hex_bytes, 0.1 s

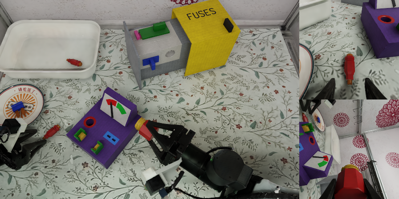R 5 508 197, -82 -3 57, 13 -98 14, 38. L -340 667 238, 60 49 64, 73 0 -68, 45. Camera 708, 0 87 49, 100 0 0

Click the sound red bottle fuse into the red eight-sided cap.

7D88157EE82985482FFFF7F07E68408157DE828858
